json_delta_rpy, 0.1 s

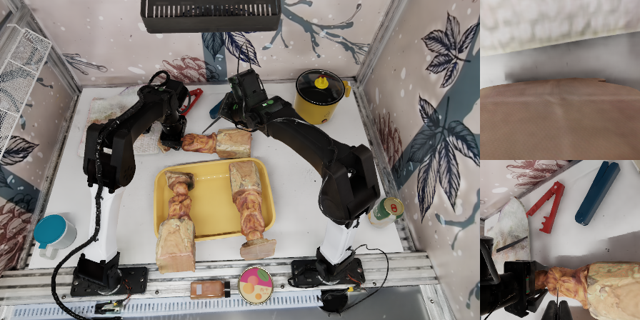R 436 -34 206, 61 41 -68, -11 -80 -58, 1. L 451 143 31, 8 -1 -100, 99 -13 8, 52. Camera -129 -45 883, 50 -3 -86, -4 -100 1

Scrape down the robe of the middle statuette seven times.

{"right": {"position": {"x": 0.3, "y": 2.6, "z": -0.8}, "grip": 0.00}, "left": {"grip": 0.13}}
